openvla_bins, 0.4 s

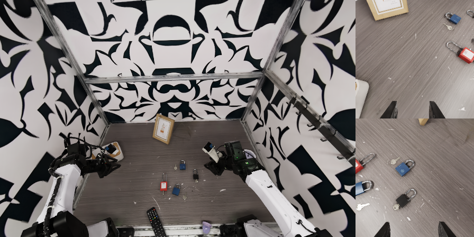R 164 228 729, -50 21 84, 66 -54 52, 53. L -318 234 724, 55 17 82, 65 52 -55, 37. Camera 877, -2 -70 -72

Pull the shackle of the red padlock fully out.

128 128 128 128 128 128 142 128 128 128 128 128 128 102
